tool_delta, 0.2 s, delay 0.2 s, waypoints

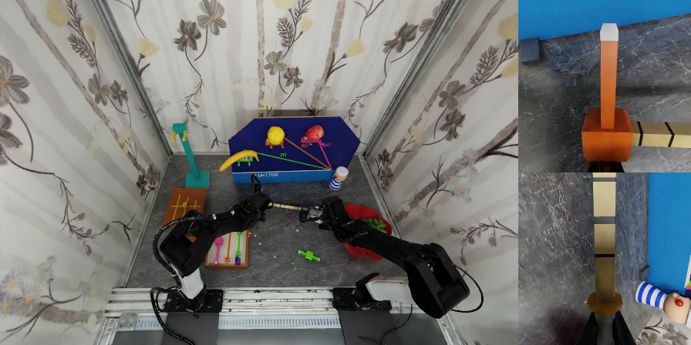R 285 828 446, -4 72 69, 11 -69 72, 13. L 2 852 475, 12 76 64, 98 -1 -18, 7. Camera 912, 1 78 63, 100 -1 0

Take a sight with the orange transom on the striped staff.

R506500501499499501487 L502499500500501500493
